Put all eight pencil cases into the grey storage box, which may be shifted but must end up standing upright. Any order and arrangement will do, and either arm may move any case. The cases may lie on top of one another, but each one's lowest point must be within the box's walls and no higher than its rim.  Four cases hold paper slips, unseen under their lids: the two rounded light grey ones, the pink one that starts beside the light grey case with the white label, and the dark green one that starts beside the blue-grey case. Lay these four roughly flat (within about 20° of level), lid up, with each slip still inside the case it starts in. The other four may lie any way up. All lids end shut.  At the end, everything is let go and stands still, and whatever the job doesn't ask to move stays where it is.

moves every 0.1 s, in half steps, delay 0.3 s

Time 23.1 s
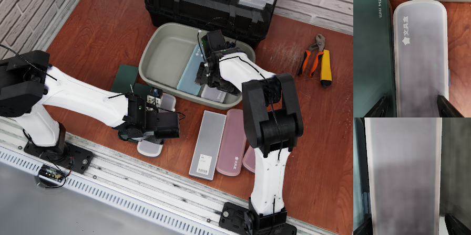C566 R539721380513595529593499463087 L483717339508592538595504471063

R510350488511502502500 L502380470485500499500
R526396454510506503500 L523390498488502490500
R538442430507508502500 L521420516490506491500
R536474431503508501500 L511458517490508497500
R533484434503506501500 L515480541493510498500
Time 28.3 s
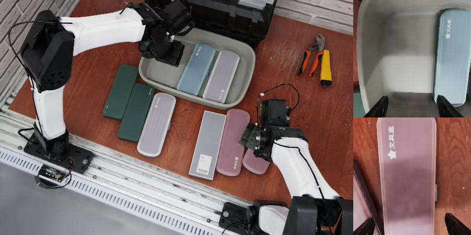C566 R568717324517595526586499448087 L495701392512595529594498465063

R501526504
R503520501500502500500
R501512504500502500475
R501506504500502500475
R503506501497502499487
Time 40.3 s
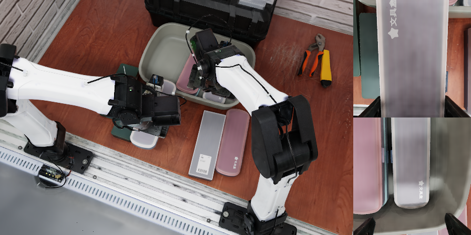C566 R533703365512595530594499465087 L484699338511594531595499468074

R518484461508496504500 L509498559499512498490
R526490443 L511496577500508496490
R523488453 L512494568500506496490
R521486452503498503500 L522494566500510496490
R519490448 L528492571500510496490
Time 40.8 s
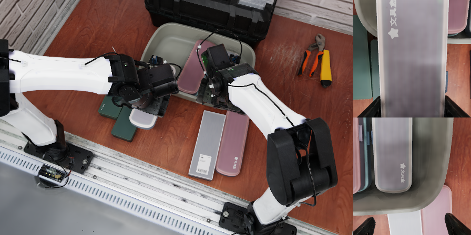C566 R539703353512595530594499467087 L483699353512594531594500466074

R524496433501496502500 L527494586500508496490
R518494451 L523494562500506496490
R515498454 L527496561500508496490
R512504453 L530496564499508496490
R515512443503498503500 L535498577499506496490
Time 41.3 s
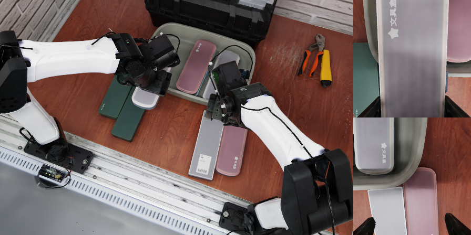C566 R544702342511595530595499468087 L484699369511595531594500466074

R512516446505496502500 L534500579
R507518457505496502500 L534502562501504497490
R503520467505496502500 L533502548
R502518476 L530502540
R500512483506498504500 L523502534499502496490
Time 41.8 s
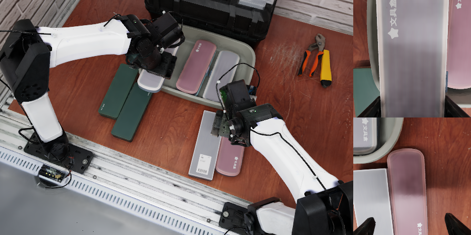C566 R547705331511595530595499469087 L488699382511595530594500465074

R497504491506498504500 L518500525
R495502493 L516500520
R495504493503498503500 L514502514
R497506491 L514504516
R496508489 L514506516499498498490
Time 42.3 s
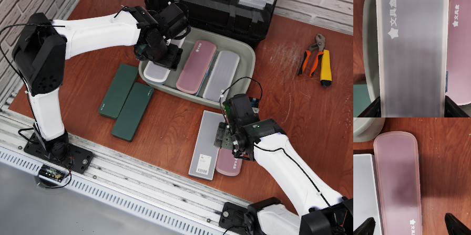C566 R549709325511595531595499470087 L492700389511595530593500464074

R496508489503498501500 L515506518
R495504491 L513504517
R495500498 L509502512
R496498501 L505500509
R497496503 L505500507
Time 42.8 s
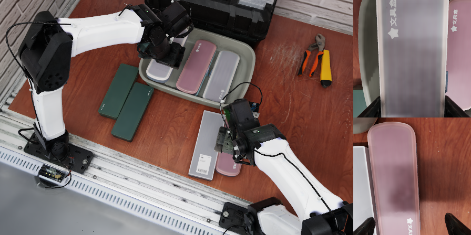C566 R549711322511595530596498471087 L494701391511595529593500464074

R498496501 L505498507
R498496501 L505498507
R498496501 L506500504
R499498503 L505500502
hold
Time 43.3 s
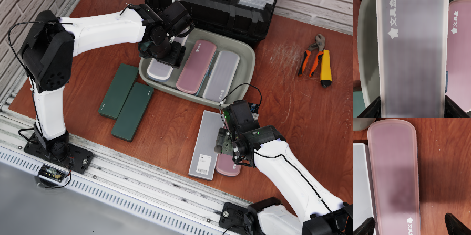C566 R549711322511595530596498471087 L495701392511595529593500464074

hold
hold
hold
hold
R499516509500498500500
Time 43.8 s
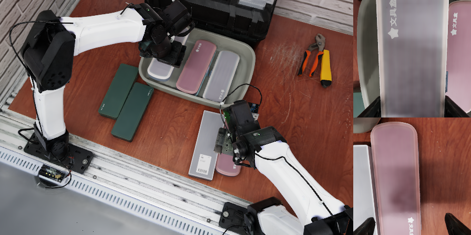C566 R549711322510594532596499471087 L495701392511595529593500464074

R498532518501492502500
R499544513498494501500
R500546506
R500534504
R499524503501498502500
R493510509503500501500 L509508514503498497490
R489504510500502500500 L519514527504498494490
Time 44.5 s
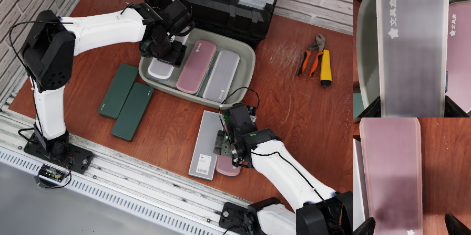C566 R549717323510595530596499473087 L495701392512595529593500464074

R468502512499500498500 L513536523
R451500516497498499500 L503554514499498498490
R459500511 L497560503
R481494511 L492568496
R503502508 L491570493
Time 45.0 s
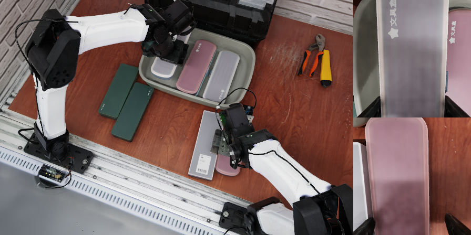C566 R546719325509594532596500473087 L497704395514594531594498465074

R510518505502504499500 L491566493
R511526502 L489560493499500503490
R512532498 L489554493
R508522497497500497500 L486544492498500505490
R506514500 L486538490496500506490
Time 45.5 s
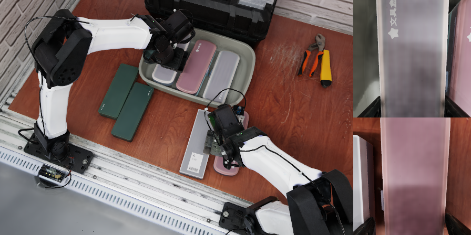C566 R542721325508595531597500474087 L497714396513594530594498465074

R500500500500500500500 L500500500500500500490
L500500500
hold
hold
L486500497500500504490
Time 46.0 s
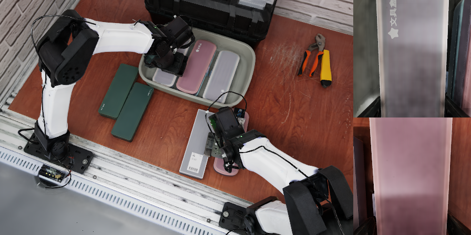C566 R543723325508595531596500474087 L497719395513595530594498466074

L473502495498500507490
L476508498498500507490
L478512499
R502496499 L480514497498500507490
R503490501 L479518495498500507490
R503490503500500500475 L479518495498500507514
R500490504503500501475 L479518495498500507514
R498492507503500501487 L479518495498500507511
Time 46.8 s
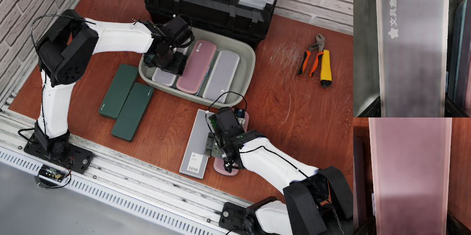C566 R543723324509595531596500474087 L497719396513595530594498466074

R497492510503500501489 L479518491498502507500
R497492510503500501489 L481516490498502507500
R498492511504500500489 L487508494
R499494481499502498490 L490482497500500504500
R503496450494504496490 L489462493498500505500
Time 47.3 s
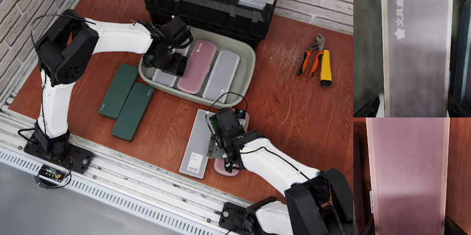C566 R544723323509595530596499474074 L495721396512595530594499466086

R507500431491506493490 L489450493496500508500
R509466433490504491490 L492408490
R511432443490504489490 L498372490
R509408471495502493490 L494372477503498497500
R506400498500502496490 L487388464504498494500
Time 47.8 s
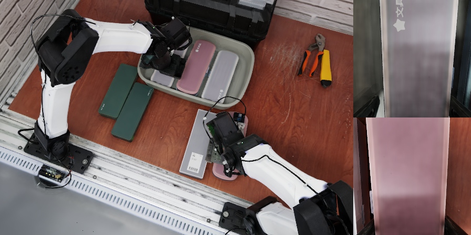C566 R542721318508595529597500474074 L493720394508596527594502466086

R510414503500502494490 L476418451
R506440523498500494490 L473450438500498496500
R502454546499500496490 L467472429500496496500
R499468560500500496490 L471480432502496495500
R495482572501500497490 L475478439504496492500
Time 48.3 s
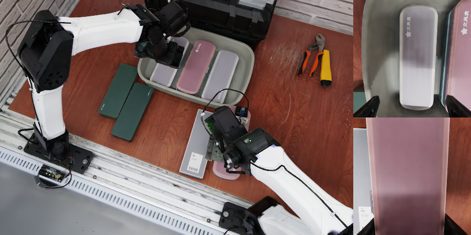C566 R540703317507595531597501475074 L491702392510595529594501466086

R491492580504500499490 L477476443505496492500
R490496593507500502490 L473480439505496492500
R488496573508498504490 L484480457504496492500
R488494577508498504490 L481480454504494494500
R490494583505500502490 L472484447502494495500
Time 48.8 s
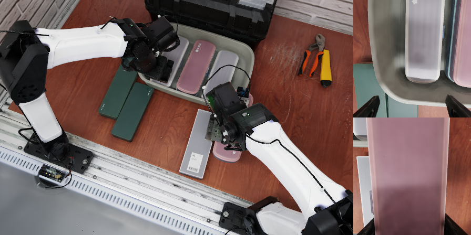C566 R541698328510595529596499471074 L483702378508596528594502466086

R490498589503502501490 L462488433
R492500595502502499490 L459486430501496497500
R492500595502502499490 L460486432502494495500
R493500586 L464490439501494497500
R496504587502502499490 L464502437502492495500
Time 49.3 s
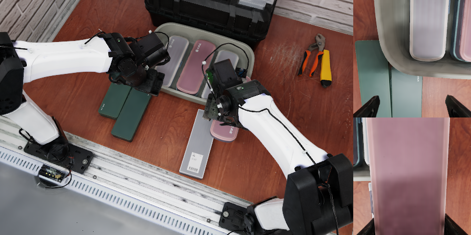C566 R540698343511595530595499468074 L477701368509595529594501466086

R496506587499502498490 L466512436502492493500
R497508578 L470514443502492493500
R498514569497502499490 L478516451504492492500
R499518556 L485514461503492490500
R498518552497502499490 L484518463502494493500
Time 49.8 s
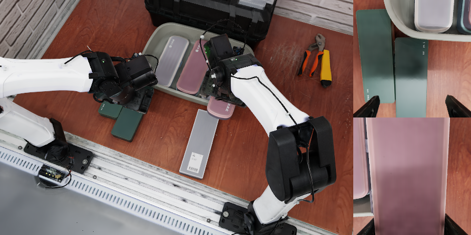C566 R539698360512595530593499464074 L469703355510595529594501466086

R498520546 L486512469502494493500
R498518535 L493508475504494492500
R502516527 L496502482504496492500
R500514523 L497502486502496493500
R501516519 L498500488500498496500
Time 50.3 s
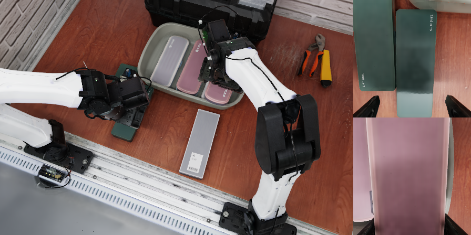C566 R538699371513595530593499462074 L465708347510595530594501466086

R499518520499500498490 L496500484501500497500
R499520520 L494502483501502497500
R500518523 L494502483501502497500
R499514522 L493500488
R501512519 L499496492
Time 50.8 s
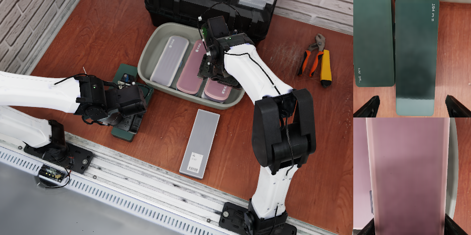C566 R538701374513595529592499462074 L463710344510595530594500466086

R501510515 L500494496
R501510515 L501492497
R500510513 L501492497
R500510513 L501492497
R502508510 L501494497
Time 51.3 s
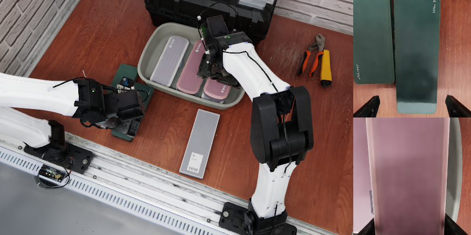C566 R538701375513595529592499462074 L462711343510595529594501465086

R501504508
R502500506
R501498504
hold
hold
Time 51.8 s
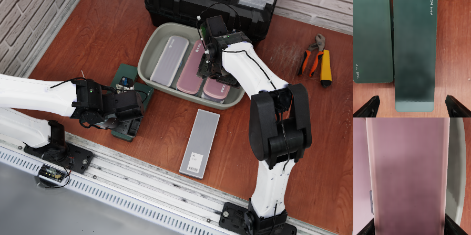C566 R538703376514595529592498462074 L463710342512595530594499466086

hold
hold
hold
R497510514503498501490 L509516497
R494522530506498504490 L520530490499502498500
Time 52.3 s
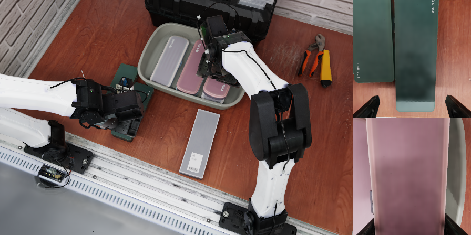C566 R538703377514595529592499462074 L463710342512595530594499466086

R496548523503498503490 L519548493
R498568511499498503490 L514556497
R497572497 L509552501
R498572488494498502490 L509548501500498496500
R497560486492500503490 L507534502501500497500
R497546486494500502490 L503524501500500500500
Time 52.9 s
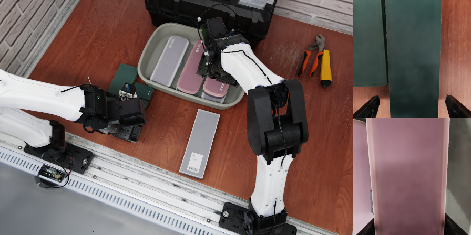C566 R538709380514594531593499462074 L463717341510595530593501464086

R498532488495500504514 L504512500499500498470
R497522486495500504514 L504508500500500500470
R497518486495500504511 L503508501500500500484
R496518484494500502500 L503508501500500500490
R496518482492498503500 L503508501500500500490
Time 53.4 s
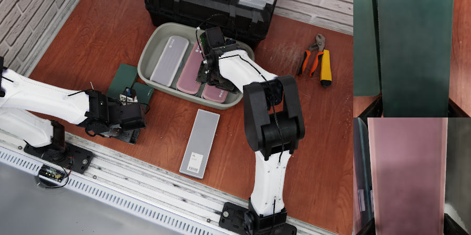C566 R539716379514594530593498462081 L463722341510595530594501465071

R498520482492498503500 L502508499500500500490
R497488480492500503500 L479500484500496506490
R498456482492500503500 L458492468500492511490
R492416479498500501500 L458454462500496511490
R484382480503502501500 L462412467499498509490
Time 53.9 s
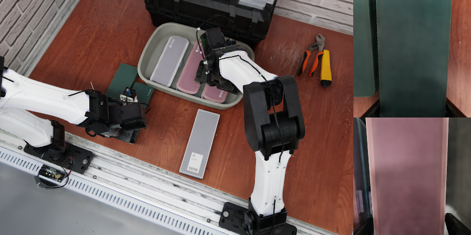C566 R539717379514595529593498462087 L463722341510595530594501465068

R480392465507502502500 L484390487499498503490
R476416453510502503500 L502386499500500500490
R478450442507504502500 L500404506499504503490
R482478428 L510428522500506504490
R483486425504504499500 L527442539499508503490
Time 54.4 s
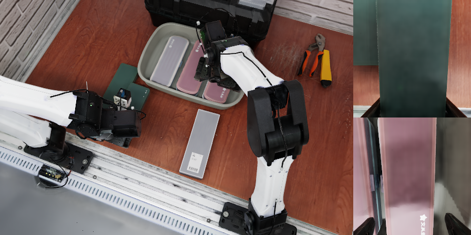C566 R537707375513595528593498463087 L461711335511595530593501463068

R483480438506504498500 L534458541498508501490
R483472449511504500500 L545472547497510497490
R485470454511506500500 L552482553498512494490
R485476444509506501500 L563484566498510490490
R485478435506506500500 L569482572498508490490
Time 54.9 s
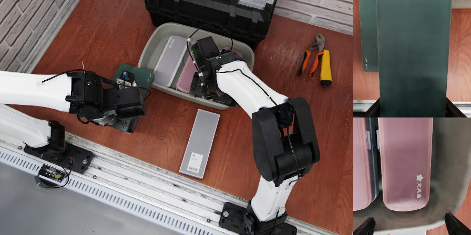C566 R533706361513596526593497465087 L465699341510595531593502463068

R486478428506506498500 L572482578498508488490
R489480436506506498500 L564482570500508489490
R490480433506508498500 L561482571500508489490
R490482433506508498500 L561482573499508492490
R492484439506508498500 L558482570499506492490
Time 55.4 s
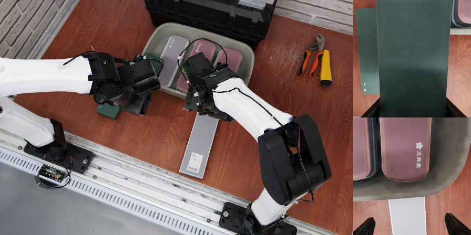C566 R529705349512595527594498465087 L472699354509595530593502464068

R490488440506508500500 L561484573500506489490
R489494442506508500500 L559486574500506489490
R489496447506508500500 L556486571501504491490
R489502453507506502500 L553490568501504491490
R492506460509506501500 L546492555501504491490
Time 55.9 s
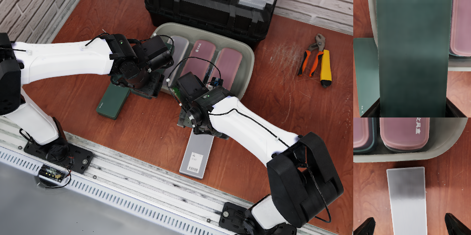C566 R524705337512595529594499466087 L480699367509595529593502464068

R495508468509506501500 L541494549501504491490
R492504477509506501500 L537494542501504491490
R493500488510506503500 L534492539500502489490
R497496491510506503500 L530490534502502489490
R499494492509504501500 L526490529501502491490
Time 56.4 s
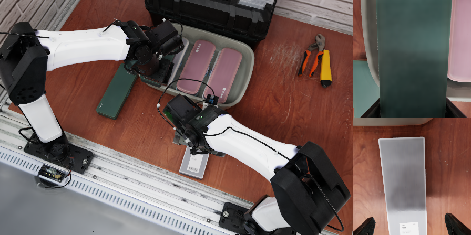C566 R522709326512595528594498466087 L486701377508595529593503464068

R499494492508502499500 L524492525501502491490
R500494489506500498500 L524494525501500491490
R502496489 L522494526501500491490
R503496490506500498500 L522494526501500491490
R504494494 L522490524501500491490
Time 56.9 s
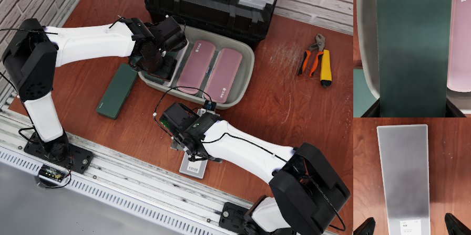C566 R520711324512595529594499467087 L488702381509595529593502464068

R506490498506502498500 L520486520501500491490
R504486500506502500500 L520484518501502491490
R504486500506502500500 L519484516501502491490
R504486500506502500500 L518486515501502491490
R504486500506502500500 L518488515501502491490
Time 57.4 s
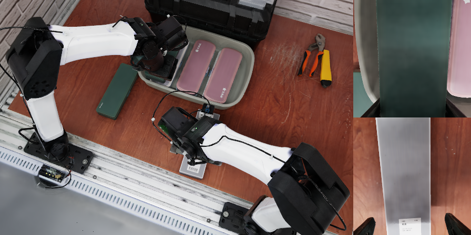C566 R520712322512595529595498468087 L489704382508595529594503465068

R504488500 L515488512502502493490
R506494500 L511494507
R506500498 L505498502
R505502496
R503502497
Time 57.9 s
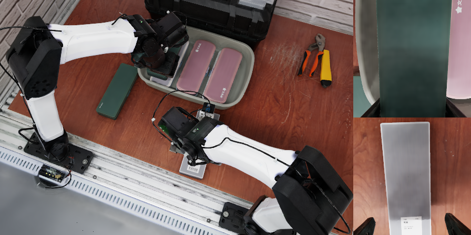C566 R520711323511594531595500468087 L491702384511595530594500465068

hold
hold
hold
hold
R489516504500496500500 L508510516501498497490
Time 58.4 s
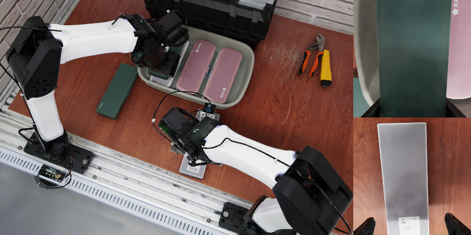C566 R520711322512594531594499467087 L491702384512595529593499464068

R479532508501490502500 L516522530
R479548508501492502500 L512546527
R486558507499494503500 L503560514500498500490
R488554507 L497562499
R489550506499496503500 L492564490497500503490
R491538503 L490556489
R494528502498496501500 L490544489496500506490
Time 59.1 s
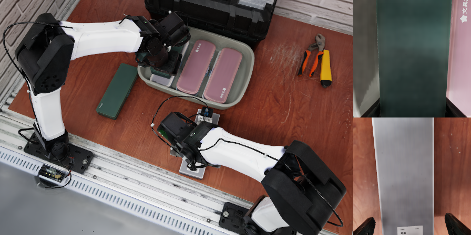C566 R520717322513594531595498469087 L493708388512595530594499466068

R494516502498496501472 L490528491497500503520
R492512503498496501472 L491518493497500503520
R494510502498496501485 L490514491499500503515
R496512501496496500490 L487516488
R496512501496496500490 L487516488496500506500
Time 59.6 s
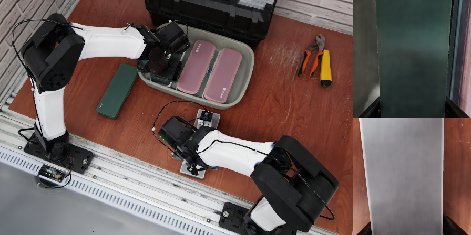C566 R520722322513594531595498469072 L492715388511595529594500466079

R496512500496496500490 L484516487496500506500
R499490492495498498490 L484486487496500506500
R503468484494500496490 L484456485496500506500
R505430479493500494490 L490420491
R505392479493498494490 L496388495
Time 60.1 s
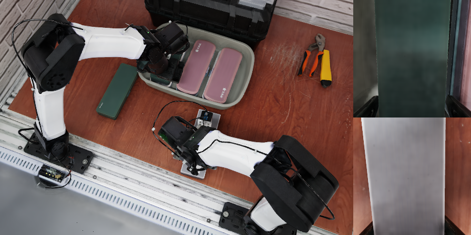C566 R520722322513594531595498469070 L492716388511595529594500466087

R499378496498498501490 L496400495503500497500
R500386504501498502490 L488430490
R506412504 L477466483
R510442528497496499490 L464484477500502500500
R510460556498494501490 L449488472501502497500
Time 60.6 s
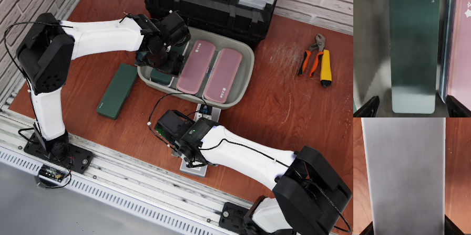C566 R519707321512594530595497470070 L491706387510595528594501466087

R509476552499494503490 L460480479504502494500
R504486563500494504490 L467472485505502492500
R502492570500494506490 L472472487505502492500
R502490587503494508490 L461482480504502492500
R508490597505496509490 L452484475502502495500
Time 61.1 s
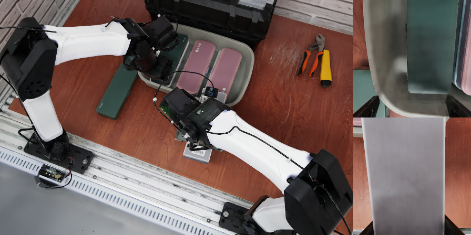C566 R522698328514594530595496469070 L483705382508596527594502465087

R508488597505496509490 L452484473502502495500
R507490589505496509490 L459482477504502494500
R508490591505496507490 L457484475502502495500
R509490595505496507490 L454486472
R510490590505496507490 L454488474500504496500
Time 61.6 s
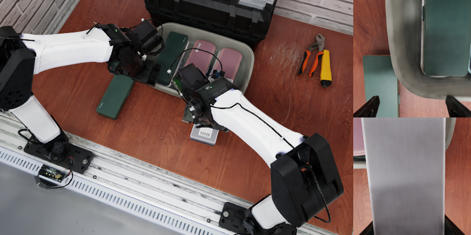C566 R527699341515595528594495467070 L474705378509596528594502465087

R513490593503498508490 L457492475502504495500
R514492591502498506490 L460498479504504494500
R513494582502498506490 L465500481504504494500
R512500572 L474506486504502492500
R507504559502498506490 L480506492505502492500
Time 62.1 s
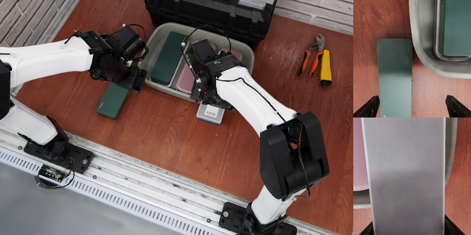C566 R532699357515595528593496464070 L464704373510596528593501464087

R504502558504498505490 L484510491504502492500
R502502551505498507490 L487508494504502494500
R501500549507498506490 L492502496505502492500
R500498545507498506490 L496500500505502492500
R495496538507498506490 L500496500504502494500
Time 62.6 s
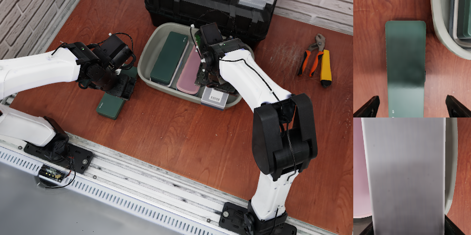C566 R536700368516595527593495463070 L457708369510595528593501464087

R494496536507498506490 L500494500504502494500
R495498534507498506490 L497496499
R497500537507500506490 L492500496502500495500
R499502537507500506490 L492502495
R496500536507500506490 L495498498501500497500
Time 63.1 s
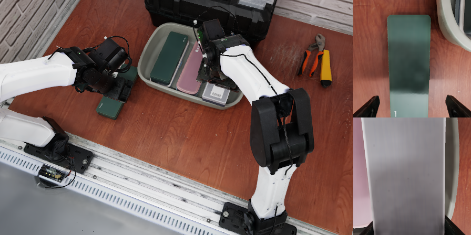C566 R537702372516595527592495462070 L455710368511595529593500464087

R495496532507500506490 L500496500
R493492528507498506490 L503492503
R493492526507498506490 L503492501
R494492524507498506490 L503492503
R494494524507498506490 L503492501
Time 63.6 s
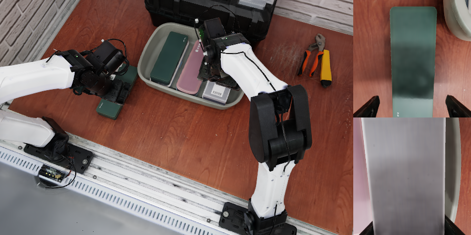C566 R538703373516595527592495461070 L453712367510595528593500464087

R495494521506498504490 L504492500
R495498515 L504492500
R496500506 L503496501
hold
hold
